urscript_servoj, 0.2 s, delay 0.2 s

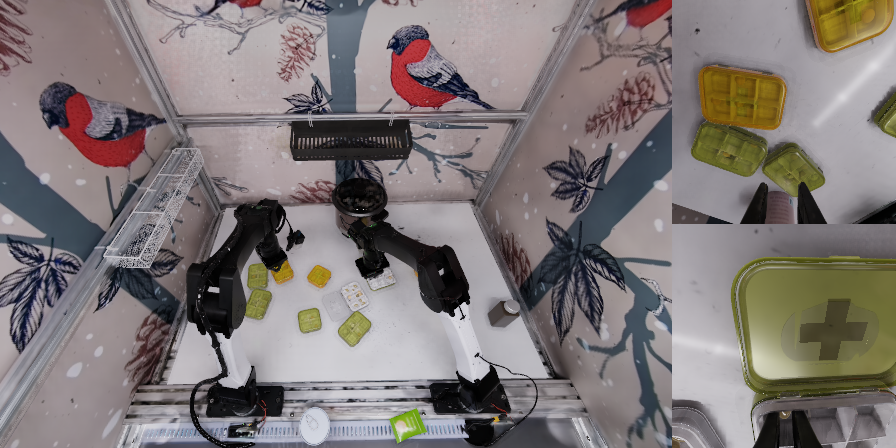R joints 33 134 109 -69 4 14, 373 -74 18, -1 -8 -100, 33 -94 7, 7. L joints -8 109 95 -77 1 46, 354 251 123, -2 0 -100, -81 -59 1, 18. Camera -118 50 887, 65 0 -76, -1 -100 -1
servoj([0.5814, 2.3317, 1.9085, -1.2087, 0.0719, 0.2420]) # right
rq_move(235) # right
servoj([-0.1400, 1.9056, 1.6626, -1.3476, 0.0199, 0.8103]) # left
rq_move(203) # left

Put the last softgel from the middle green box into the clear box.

servoj([0.5821, 2.2355, 1.8983, -1.2035, 0.0763, 0.2424]) # right
rq_move(249) # right
